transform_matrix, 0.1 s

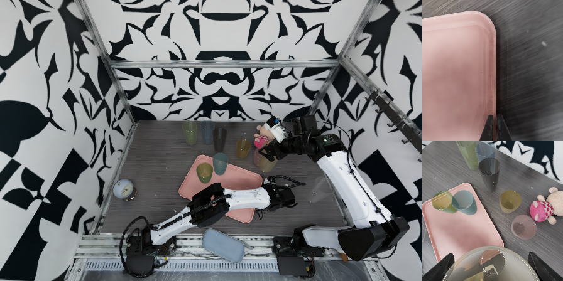R 312 -171 297, 52 45 -73, 63 -78 -3, 80. L 206 -169 21, 48 0 -88, -38 -90 -21, 3. Camera -146 61 896, 63 0 -78, 0 -100 0
right matrix: 0.578 0.631 0.518 0.312 0.446 -0.776 0.447 -0.171 0.684 -0.027 -0.729 0.297; gripper: 0.080
left matrix: 0.790 -0.377 0.484 0.206 -0.430 -0.903 0.000 -0.169 0.436 -0.208 -0.875 0.021; gripper: 0.003

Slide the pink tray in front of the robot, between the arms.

right matrix: 0.562 0.616 0.552 0.307 0.436 -0.788 0.435 -0.139 0.703 -0.004 -0.712 0.296; gripper: 0.069
left matrix: 0.793 -0.341 0.505 0.206 -0.420 -0.906 0.046 -0.160 0.442 -0.249 -0.862 0.026; gripper: 0.000
